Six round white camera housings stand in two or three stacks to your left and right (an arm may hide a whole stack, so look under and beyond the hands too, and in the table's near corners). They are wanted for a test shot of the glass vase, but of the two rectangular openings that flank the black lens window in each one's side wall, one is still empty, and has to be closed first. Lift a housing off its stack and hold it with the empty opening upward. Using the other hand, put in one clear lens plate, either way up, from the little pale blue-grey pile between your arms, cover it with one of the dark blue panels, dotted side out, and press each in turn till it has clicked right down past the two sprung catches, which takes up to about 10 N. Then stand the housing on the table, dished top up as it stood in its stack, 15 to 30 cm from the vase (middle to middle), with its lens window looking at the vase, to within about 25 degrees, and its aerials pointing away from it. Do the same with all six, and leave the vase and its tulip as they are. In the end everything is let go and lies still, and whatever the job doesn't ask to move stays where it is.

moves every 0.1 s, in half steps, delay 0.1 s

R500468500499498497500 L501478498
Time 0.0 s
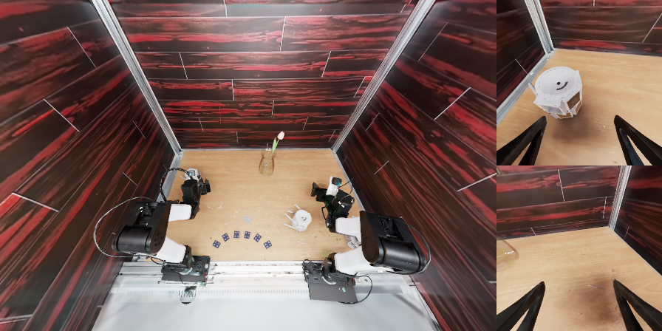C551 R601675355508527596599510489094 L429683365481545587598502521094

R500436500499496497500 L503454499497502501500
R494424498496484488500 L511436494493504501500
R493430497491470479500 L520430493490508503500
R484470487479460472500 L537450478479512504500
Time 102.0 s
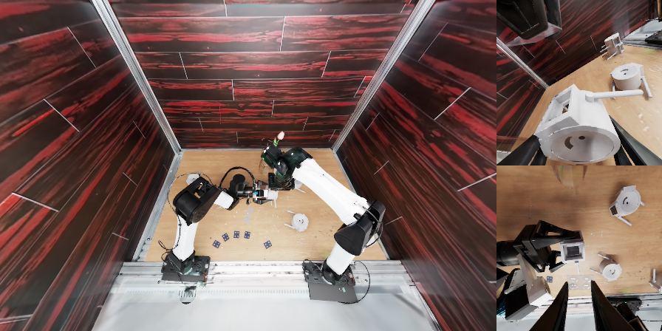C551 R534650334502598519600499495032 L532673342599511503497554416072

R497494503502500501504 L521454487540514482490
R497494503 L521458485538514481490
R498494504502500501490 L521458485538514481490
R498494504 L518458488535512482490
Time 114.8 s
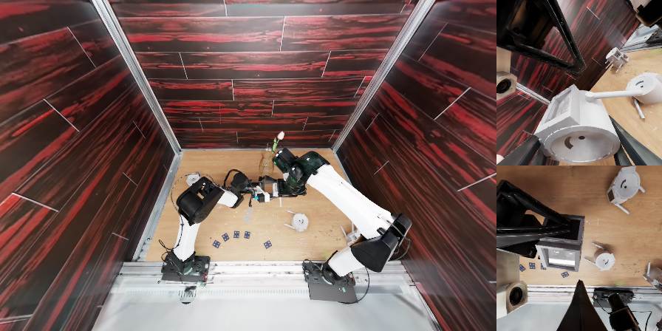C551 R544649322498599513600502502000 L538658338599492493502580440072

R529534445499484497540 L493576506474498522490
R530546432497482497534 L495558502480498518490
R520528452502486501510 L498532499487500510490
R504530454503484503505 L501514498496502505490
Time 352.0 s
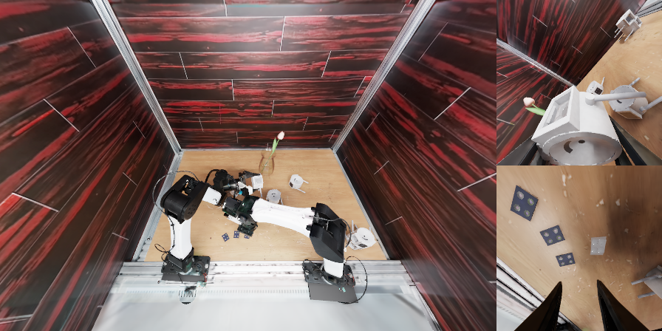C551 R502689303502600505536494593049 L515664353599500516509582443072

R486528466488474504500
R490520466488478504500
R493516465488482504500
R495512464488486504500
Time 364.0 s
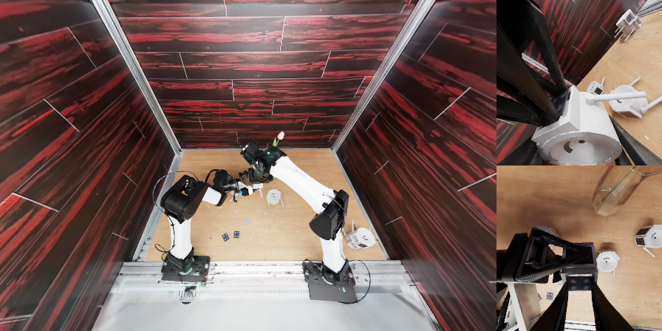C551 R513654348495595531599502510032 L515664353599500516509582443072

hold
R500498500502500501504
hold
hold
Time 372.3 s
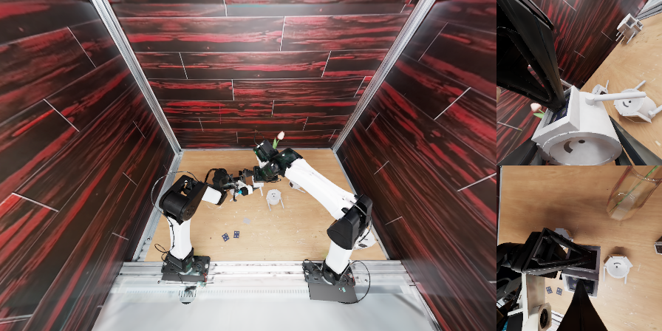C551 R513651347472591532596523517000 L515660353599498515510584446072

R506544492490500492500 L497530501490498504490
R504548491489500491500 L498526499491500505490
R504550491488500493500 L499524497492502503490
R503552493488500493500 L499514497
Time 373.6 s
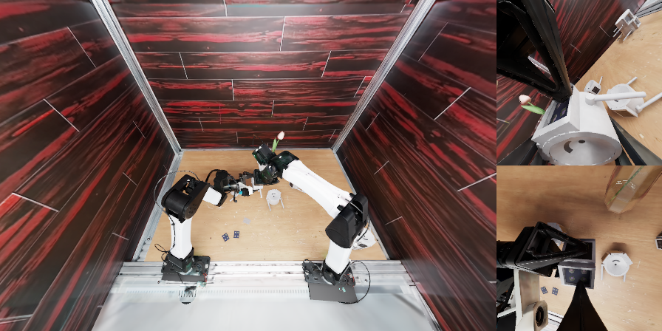C551 R514657347476593528597520515000 L514667353599503516508579440072

R500514496 L502480501508500497490
R500512494 L502478501508500497490
R502512496 L502478501510500497490
R502512496 L502478501508500497490
R499492497499500502500 L502478501508500497490
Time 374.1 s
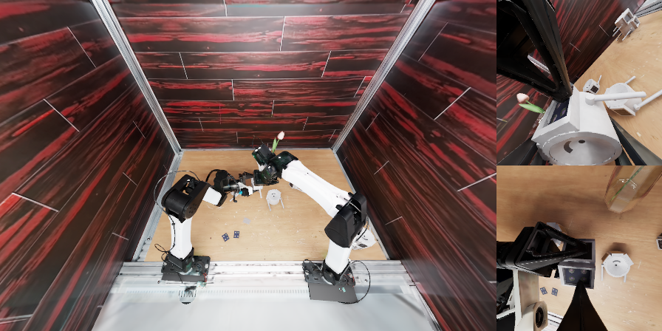C551 R514658347476593528597520515000 L514667353599503517508579439072

R496472498505500504500 L502478501509500495490
R496472500 L502478501509500495490
R494470504 L502478501509500495490
R494474504 L502480501508500497490
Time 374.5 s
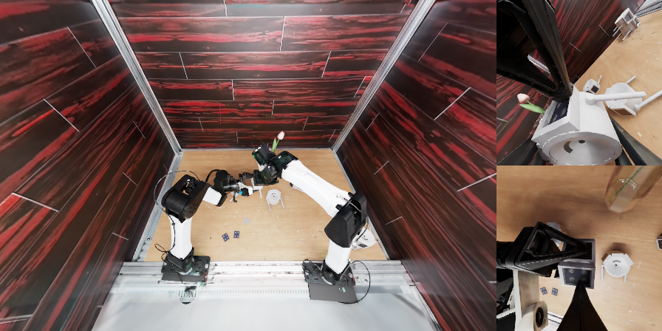C551 R514657347476593528597520515000 L514667353599502517508580440072

R495478507 L503484499
R495488507 L503490499
R496494509 L502492501
R497500507502500501500 L502492501
R497506507 L502492501
R498512506498500499500 L500492500
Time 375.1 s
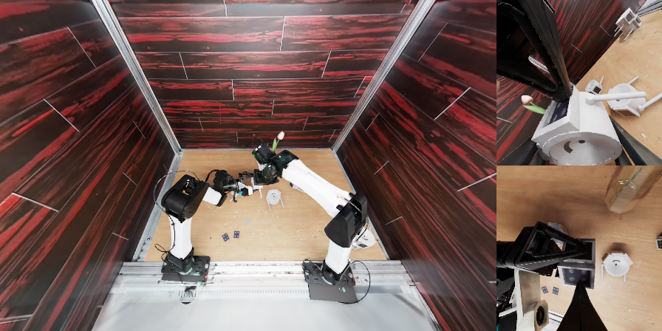C551 R514656347476593528597520516000 L514666353599501517509581441072

R500518506 L499492502
R498518504 L502492501
R497516503 L502492501
R497516501 L502492501
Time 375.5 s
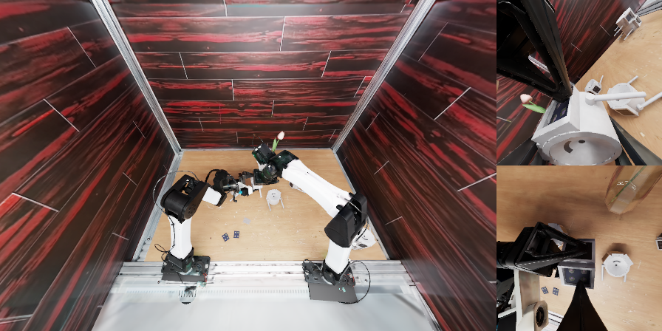C551 R514656347476593528597520516000 L514666353598502517509580441072

R499516502 L502490501
R499516502 L502492501
R497516501 L502492501
R497516501 L502492501
R499516502 L503492499
R497496501500500500500 L503492499
R496476500503498503500 L503492499
R494474500 L502492501
R496472500 L501496498
R495480502
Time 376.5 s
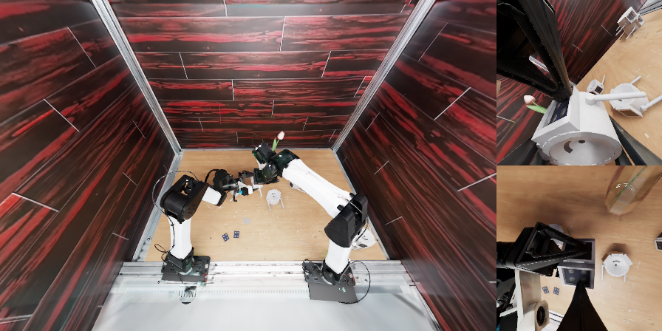C551 R514654347475593529597521516000 L514664354598500518510582443072

R495486502 L501510498
R495494502 L501516498493502501490
R494498504 L502516496492502503490
R496502505 L502516496492502503490
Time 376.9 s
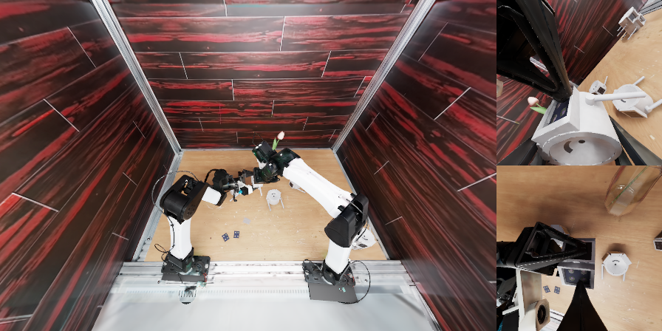C551 R514653347475592529596521516000 L514663354598499518511583445072

R495504507 L501516498492502503490
R495504507 L501516498492502503490
R493504506 L501516498492502503490
R493502506 L501514498495502502490
R493502506 L501512498
R493500506 L501510498
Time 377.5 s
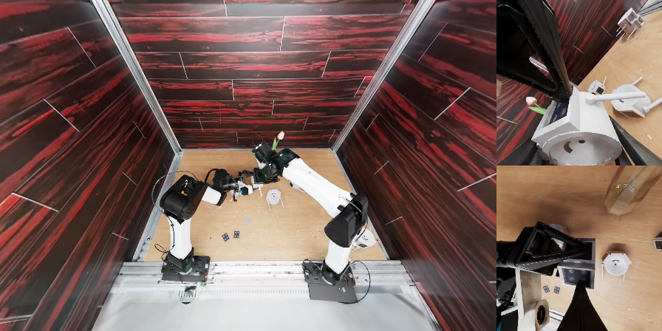C551 R514654347475593528597521516000 L514663354599500517510582443072

R493500506 L500510500
R493500506 L500510500
R495500507 L500510500
R494492504 L500510500
R496482500 L500508500
R496478500 L500508500
R496472498 L499508502
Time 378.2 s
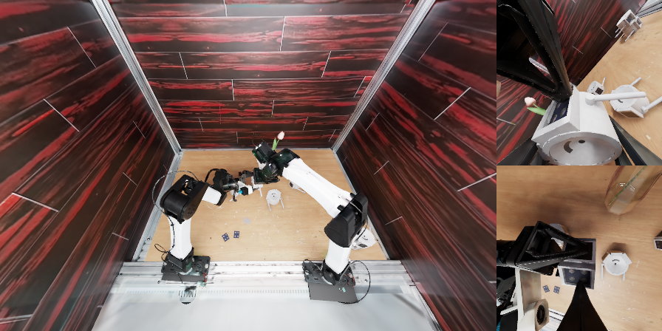C551 R514654346476593528597521516000 L514663353599500516509582443072

R496472500 L497508503
R495474502 L497508503
R494478504505500504500 L497510503495496502490
R493482506506500502500 L497510503495496502490
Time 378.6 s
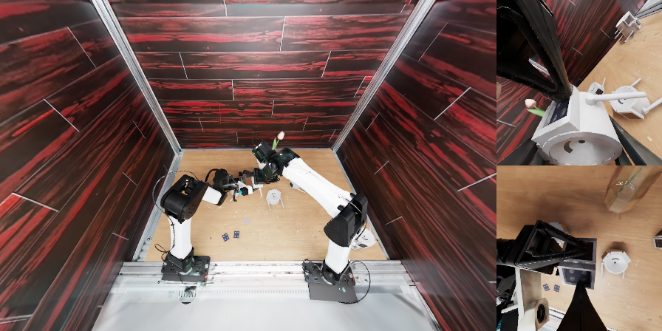C551 R514654346476593527597520515000 L515663353599500515509582444072

R493484506506500502500 L497510503495496502490
R493486508505500504500 L497510503495496502490
R493486506505500504500 L497508503
R493484506507500505500 L497508503
R493484506507500505500 L497506501
R493484506505500504500 L497506501
R493482506507500505500 L497504501
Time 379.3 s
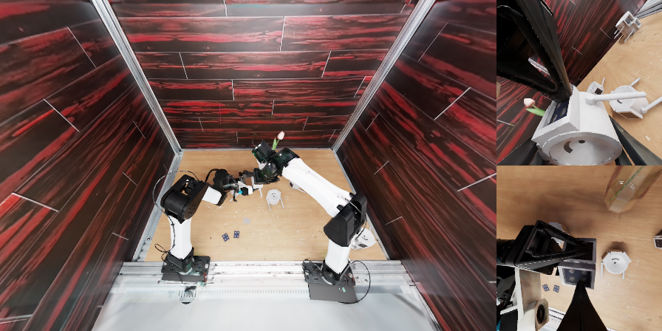C551 R514654346476593527597520515000 L515664353599500515509581443072

R493482506505500504500 L497504501
R493482506505500504500 L498504499
R493482506505500504500
R494482504505500504500
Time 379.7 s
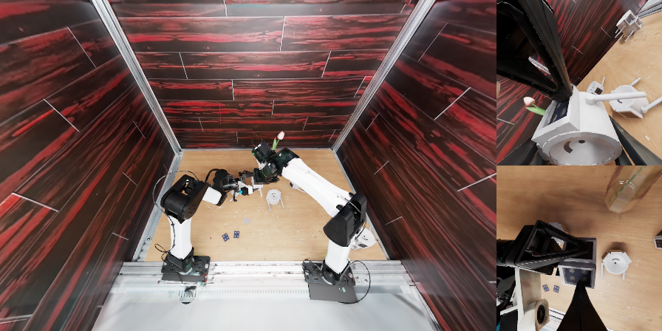C551 R514654346476593527597520515000 L514664353599500516509581442072

R496484505505500504500
R498486504
R498488504
R499490502
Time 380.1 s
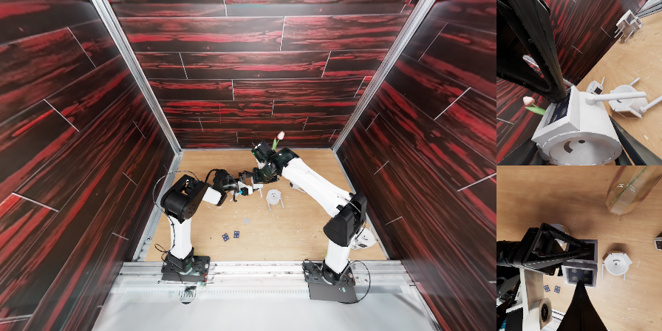C551 R513653347475593528596521516000 L514664353599500516509581442072

R502494501
hold
hold
hold
hold
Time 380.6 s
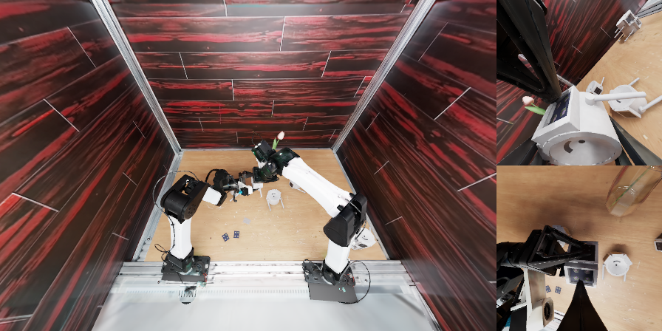C551 R513653347475592529596521516000 L514664353599501516509581442072

hold
hold
hold
hold
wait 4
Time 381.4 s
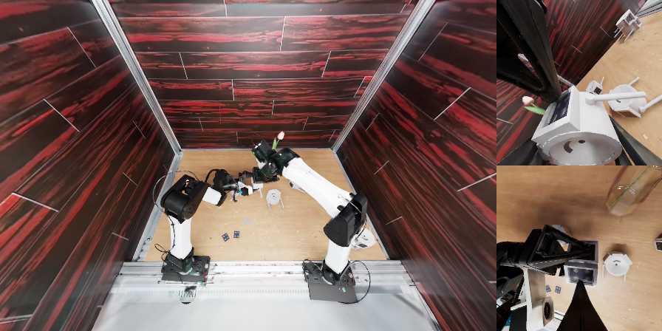C551 R513653347475592529596521516000 L514665353599501516509581442072

hold
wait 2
R500504500
R501508503
R500512504
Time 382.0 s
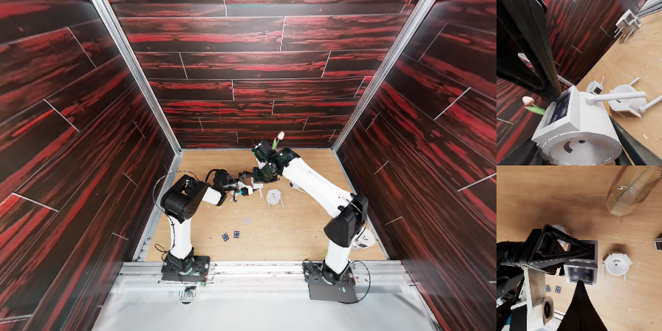C551 R513653347475592528596521516000 L514664353599501516509581442072

R498512504
R498508506
R498506506
R498506506
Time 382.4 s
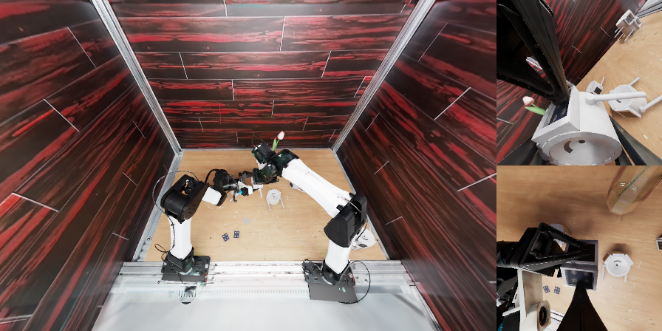C551 R513655347475593528596521516000 L514664353599501516509581442072

R500510506
R500514504499500497500
R502518505
R502522505498500495500 L501496503
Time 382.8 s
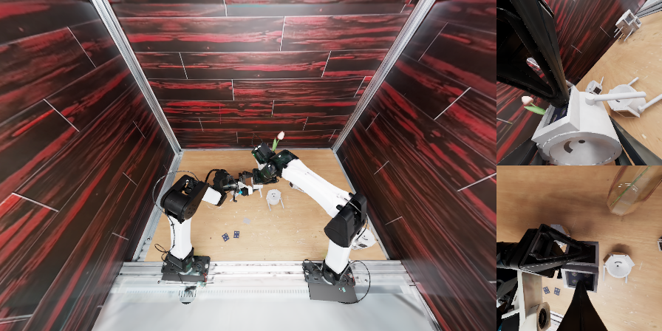C551 R513655347474592529596522516000 L514665353599501516509581441072

R503522503 L501496503
R503520503496500494500 L501496503
R504520502495500496500 L501496503
R504520502 L501496503
R504520502496500494500 L501496503
R504520502496500494500 L501496503
R504518502 L499496502
R504518502 L501496503
R502518501 L502496501
R502518501 L502496501
